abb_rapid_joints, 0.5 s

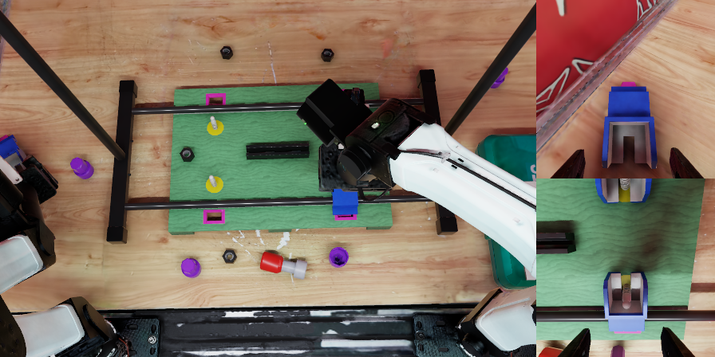R joints 43 93 71 -60 6 43, 246 -104 103, 16 1 -99, -1 -100 -1, 57. L joints 28 82 13 35 -6 -2, 285 474 40, 69 47 -55, 56 -83 0, 64. Camera -7 3 846, 32 3 -95, -1 -100 -3
T_ROB_R: MoveAbsJ [43.5,93.0,70.5,-60.2,5.9,42.7], vmax, fine, tool0;
T_ROB_R: g_MoveTo 57.3;
T_ROB_L: MoveAbsJ [27.7,81.9,13.4,35.1,-6.3,-1.7], vmax, fine, tool0;
T_ROB_L: g_MoveTo 64.5;

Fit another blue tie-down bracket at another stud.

T_ROB_R: g_MoveTo 57.0;
T_ROB_L: MoveAbsJ [28.2,95.2,17.5,45.9,-5.4,-1.0], vmax, fine, tool0;
T_ROB_L: g_MoveTo 65.5;
